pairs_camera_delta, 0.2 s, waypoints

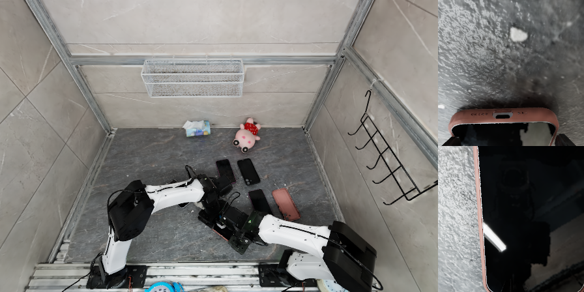R 75 372 814, -13 56 82, 60 -61 51, 0. L -10 305 866, 18 73 66, 61 -61 51, 72. Camera 888, 0 -64 -77

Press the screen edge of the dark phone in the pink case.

R: position x=+11 y=+12 z=+6 rotation rx=-1.2 ry=+2.6 rz=-1.5 | L: position x=-3 y=-2 z=-6 rotation rx=-1.1 ry=-1.1 rz=+0.3 grip=-1
